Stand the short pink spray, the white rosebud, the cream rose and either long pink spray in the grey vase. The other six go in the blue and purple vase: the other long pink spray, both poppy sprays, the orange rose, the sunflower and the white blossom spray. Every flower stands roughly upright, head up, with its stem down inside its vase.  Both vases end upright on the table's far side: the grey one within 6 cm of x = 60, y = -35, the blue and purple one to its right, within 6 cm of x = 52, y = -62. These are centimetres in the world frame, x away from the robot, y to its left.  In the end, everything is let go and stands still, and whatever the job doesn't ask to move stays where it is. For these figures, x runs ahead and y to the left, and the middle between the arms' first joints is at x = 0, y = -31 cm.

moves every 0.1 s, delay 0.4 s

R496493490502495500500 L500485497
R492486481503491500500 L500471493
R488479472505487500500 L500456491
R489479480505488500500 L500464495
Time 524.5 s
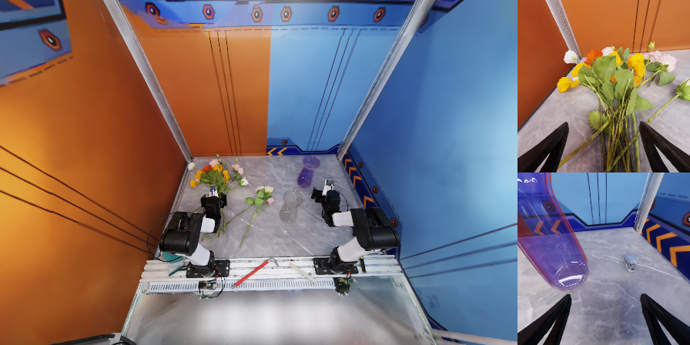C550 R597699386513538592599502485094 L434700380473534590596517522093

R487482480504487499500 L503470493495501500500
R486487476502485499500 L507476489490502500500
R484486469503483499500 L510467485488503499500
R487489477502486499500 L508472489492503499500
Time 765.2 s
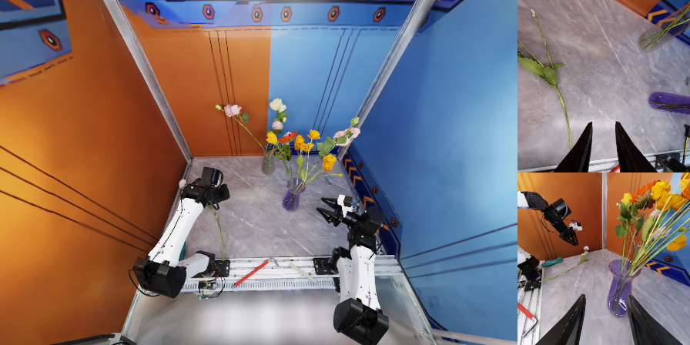C550 R567655338417504555555499584056 L460666356517587547593470520031

L476512484483494507500
L483505486488496506500
L485502487490496505495
L486502488491497505495
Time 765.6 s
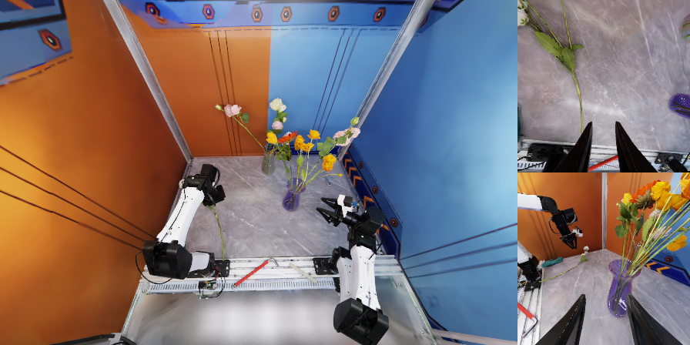C550 R567655338417504555555499584056 L451674354510596526592482535031

L485502489491496505500
L486503490491497505500
L487502490492497505500
L487501490492497505500
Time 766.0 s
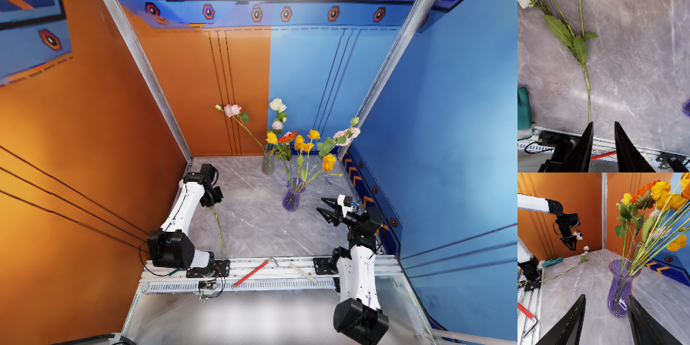C550 R567655338417504555555499584056 L447678352506599515591489541027

L487501490492497505500
L488499490494497504500
L491497491495498504500
L493495491496499503500
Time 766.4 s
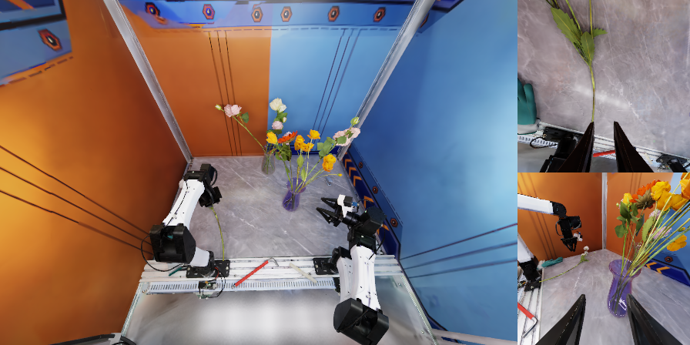C550 R567655338417504555555499584056 L445680352503600509590493544026

L494495491497499503500
L495496491497499503500
L494496491497499503500
L495496492497499502500
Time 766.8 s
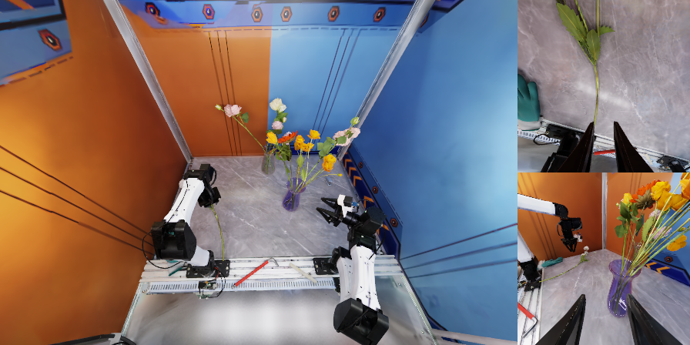C550 R567655338417504555555499584056 L443682351502600505589496545026

L497496495
L498497497
L499499498
hold
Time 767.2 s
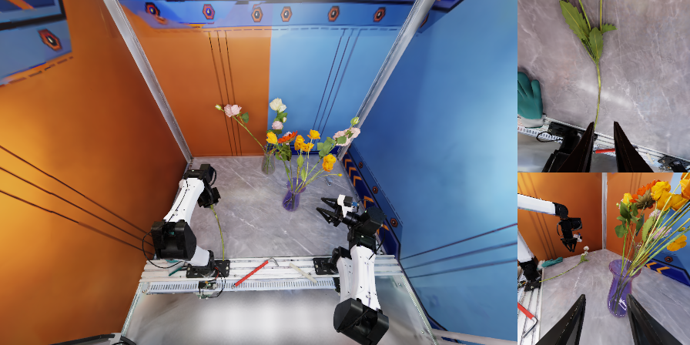C550 R567655338417504555555499584056 L442681350500600503589498546026

hold
hold
hold
L497514506503498501500
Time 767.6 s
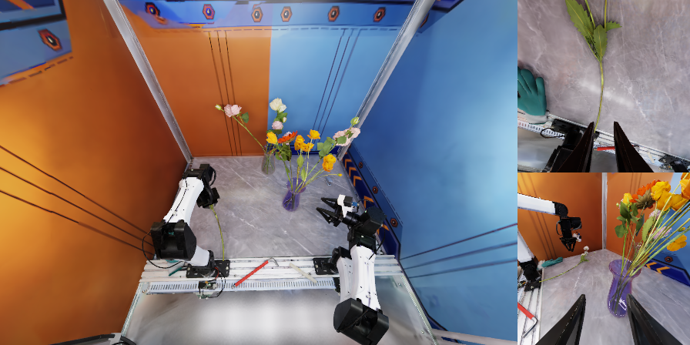C550 R567655338417504555555499584056 L441680349499600501589500546026

L493527511505496502500
L492534512505495503500
L490538515506494503500
L490539519509493504500
L490538519508494503500
L492541518507495503500
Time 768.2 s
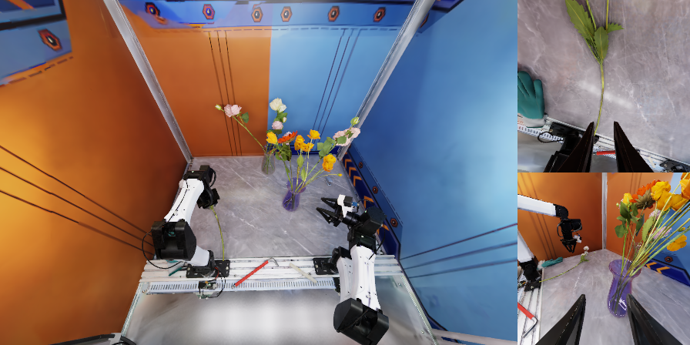C550 R567655338417504555555499584056 L440685350498600502588501547026

L494540518506496502500
L495541515504497501500
L496530511503498501500
L497525510503499501500
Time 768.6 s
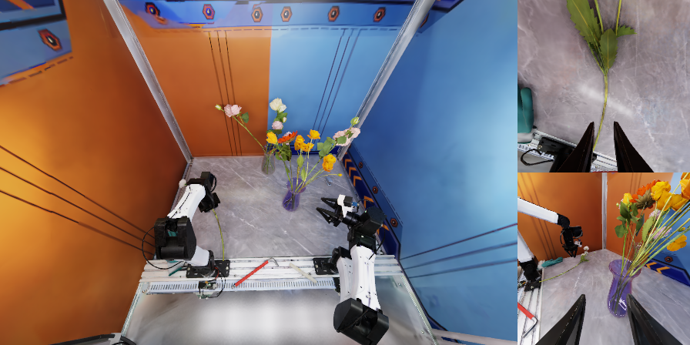C550 R567655338417504555555499584056 L437696352495600506585501552026

L498523508
L498525505
L498524502
L498521501
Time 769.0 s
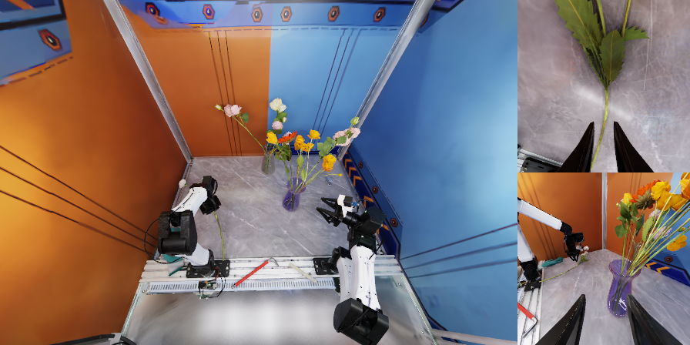C550 R567655338417504555555499584056 L436706355494599509584501554026

L499518501
L499518500
L499518499
L499518499
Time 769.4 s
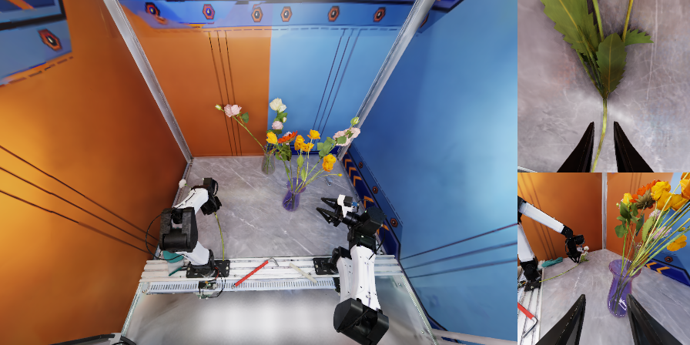C550 R567655338417504555555499584056 L436711357493599510584500554026

L499516498
L499513498
L499511497
L499510496
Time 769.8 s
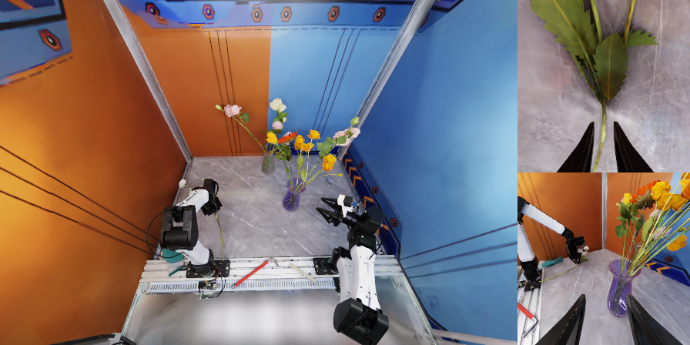C550 R567655338417504555555499584056 L435714357493599511584500555026

L500510495
L500510494
L500508495
L500504498
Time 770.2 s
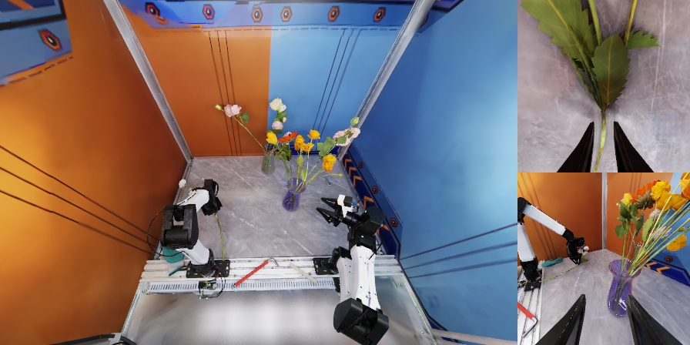C550 R567655338417504555555499584056 L435715358493599512584499555026

hold
hold
L500500500500500500474
L500500500500500500474
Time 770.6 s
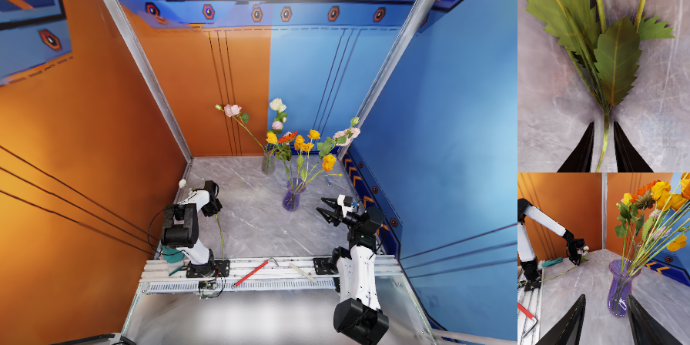C550 R567655338417504555555499584056 L435717357493599510584500555026

L500500500500500500492
hold
hold
hold
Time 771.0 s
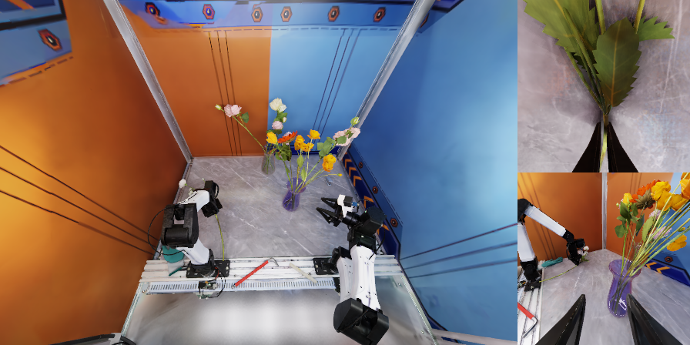C550 R567655338417504555555499584056 L435717357493599510584500555006

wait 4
L500487499501500500497
L500474500502500501497
L502456501504500502497
L504440505507500503497
L509427508512500505497
L514423507513500507497
L520425502514501508497
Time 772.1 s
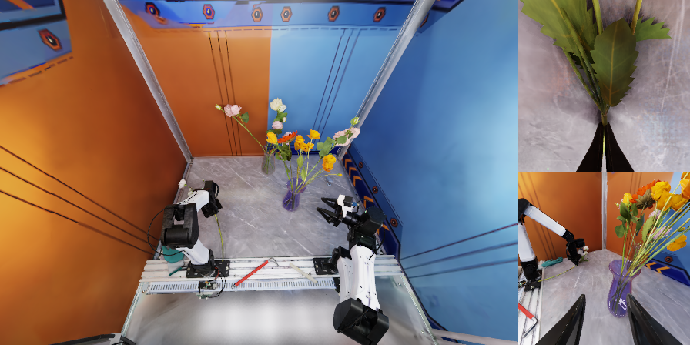C550 R567655338417504555555499584056 L435716356493599509584501555004

L523427501514502508497
L527430499516504508497
L530430499519506508497
L532431499521507508497
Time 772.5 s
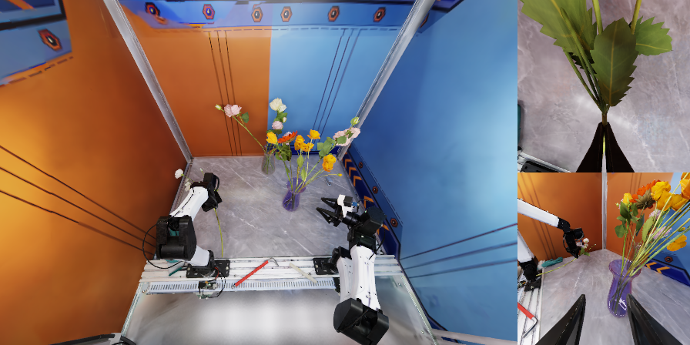C550 R567655338417504555555499584056 L438696359488597520585500552004

L533431500522507508497
L532430502523507508497
L532430503524508507497
L531429503525507507497
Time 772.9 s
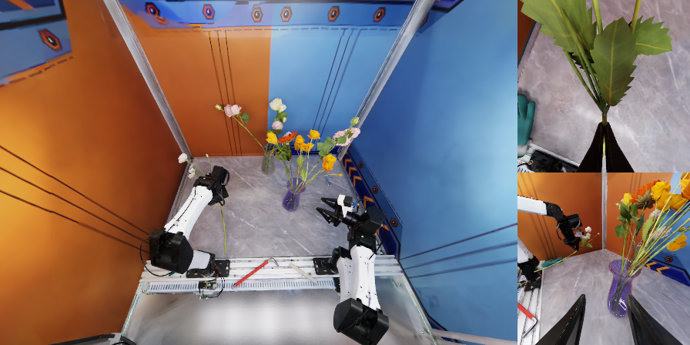C550 R567655338417504555555499584056 L449677360484592535590499543004

L531428504525507506497
L532427505525506504497
L532430506524506503497
L533433507523505502497
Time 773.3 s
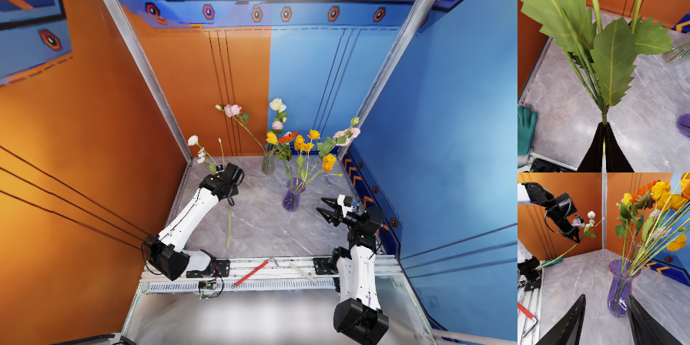C550 R567655338417504555555499584056 L463660361484582555596499530004

L534434507523505501497
L535432508523505499497
L536430508523505497497
L537428509523504494497
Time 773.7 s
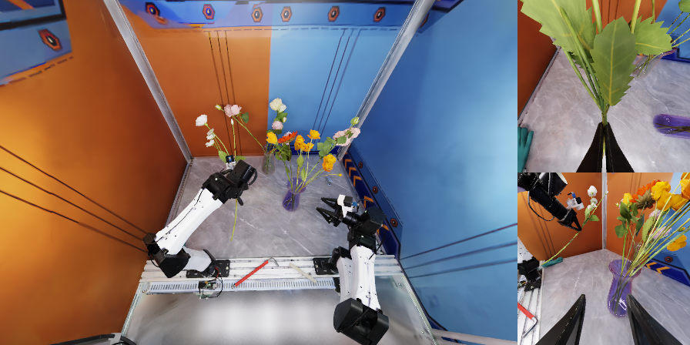C550 R567655338417504555555499584056 L476640362488567574598498518004

L538427509523504492497
L539428508523504491497
L539428508522504491497
L540428507522505490497
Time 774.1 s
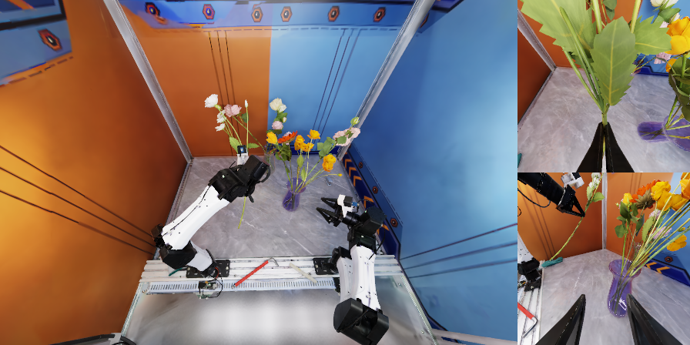C550 R567655338417504555555499584056 L490623365495552585600496509004

L540428507522505490497
L545435505522506489497
L550440504523506489497
L551455501522506489497
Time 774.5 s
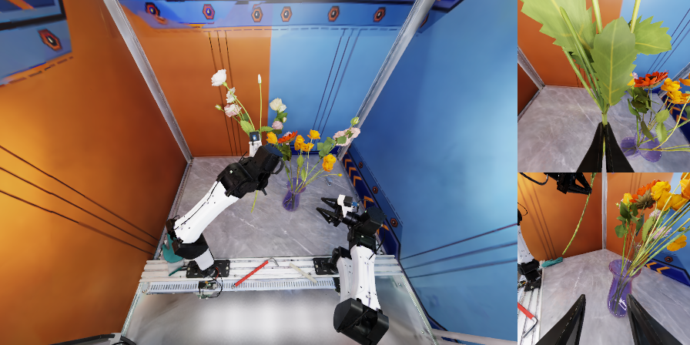C550 R567655338417504555555499584056 L504605368503534594599488501004

L549466500520506490497
L542471499519505489497
L529471498515504489497
L525475498514504489497
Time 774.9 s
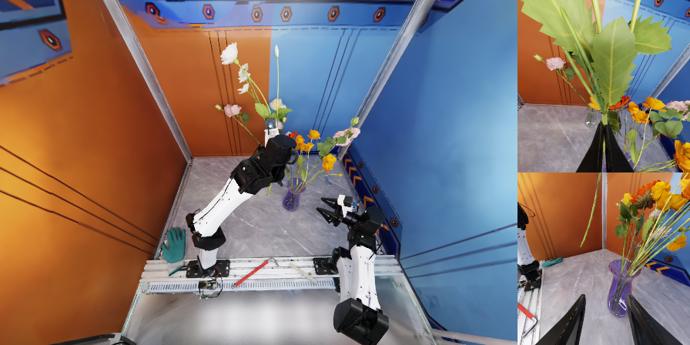C550 R567655338417504555555499584056 L520590371512515598598482491004

L522478497512504490497
L521482496511504491497
L520483495510504492497
L518486495509504493497
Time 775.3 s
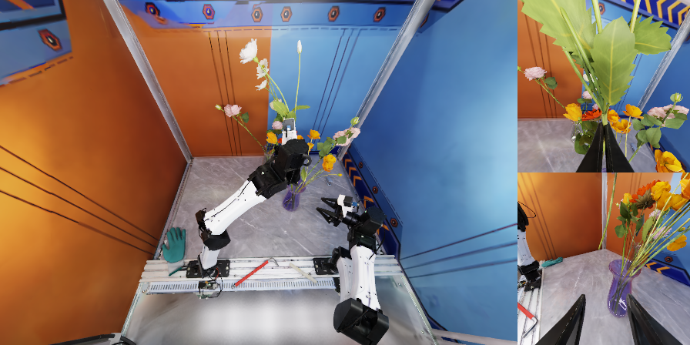C550 R567655338417504555555499584056 L533587373517501599597480484004

L516487495507504494497
L514488495506504494497
L514489495506504494497
L513487494506504494497
